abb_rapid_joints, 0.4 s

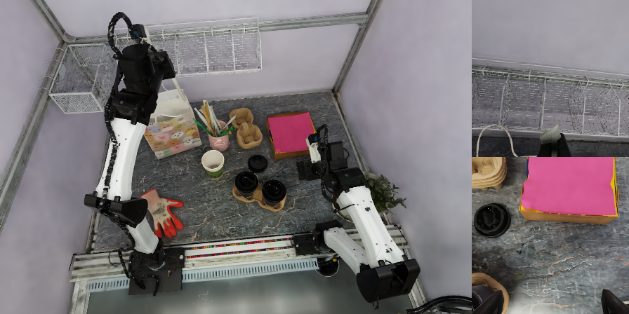R joints 6 49 47 -49 -1 -2, 246 -277 185, 61 8 -78, 13 -99 0, 82. L joints -18 102 129 -36 -14 -11, 494 183 502, 98 -8 -17, -5 -99 16, 5. Camera -145 6 979, 49 -2 -87, -9 -100 -2
T_ROB_R: MoveAbsJ [5.9,49.3,47.3,-49.5,-1.1,-2.1], vmax, fine, tool0;
T_ROB_R: g_MoveTo 82.3;
T_ROB_L: MoveAbsJ [-18.5,102.1,128.8,-36.0,-14.1,-10.6], vmax, fine, tool0;
T_ROB_L: g_MoveTo 4.7;

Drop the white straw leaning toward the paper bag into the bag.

T_ROB_R: g_MoveTo 82.7;
T_ROB_L: MoveAbsJ [-8.7,100.8,120.2,-29.5,-0.1,-2.3], vmax, fine, tool0;
T_ROB_L: g_MoveTo 2.6;
